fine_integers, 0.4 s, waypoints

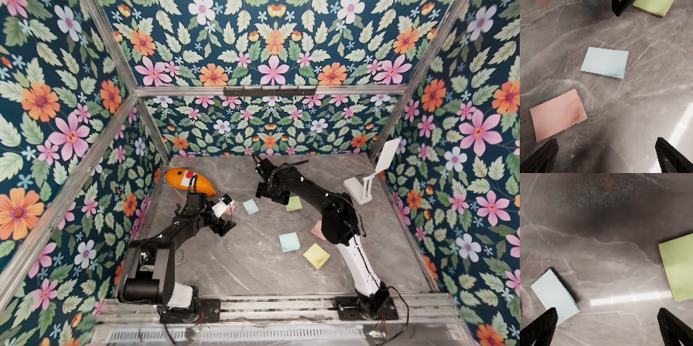R 414 10 68, 22 9 -97, -23 -96 -14, 93. L 326 199 69, 45 -55 -71, -77 -64 0, 93. Camera -122 62 893, 64 0 -77, -1 -100 -1
41431,979,6821,-29865,3696,-3147,9343,32613,19912,6917,23841,-11193,9841,9272

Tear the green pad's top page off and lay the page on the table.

41063,-7283,8129,-28047,11381,-1489,9376,32622,19912,6923,23842,-11192,9838,9380
